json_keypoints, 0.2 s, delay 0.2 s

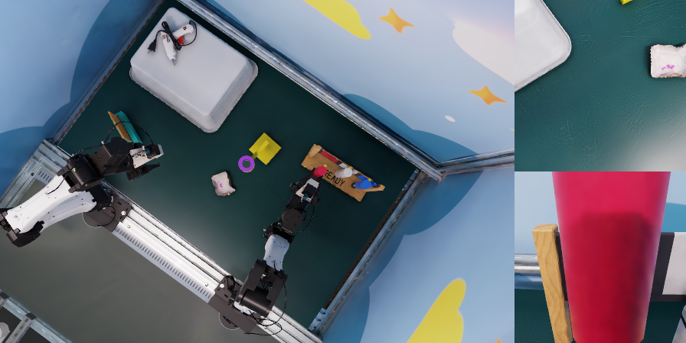R 496 -249 170, 100 7 -4, 7 -100 0, 26. L 232 193 225, 51 -37 -78, -57 -82 1, 47. Camera 313 -144 1471, 6 4 -100, 58 -81 0
{"right": {"points": [376.5, -257.0, 174.8, 494.6, -226.3, 169.5, 497.6, -272.1, 169.6]}, "left": {"points": [171.2, 237.1, 318.7, 212.8, 165.8, 225.5, 251.2, 220.4, 224.8]}}

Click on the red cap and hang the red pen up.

{"right": {"points": [416.0, -259.0, 175.8, 534.7, -241.4, 167.0, 536.0, -261.3, 167.1]}, "left": {"points": [171.0, 236.9, 318.8, 212.6, 165.3, 225.6, 251.3, 220.4, 224.9]}}
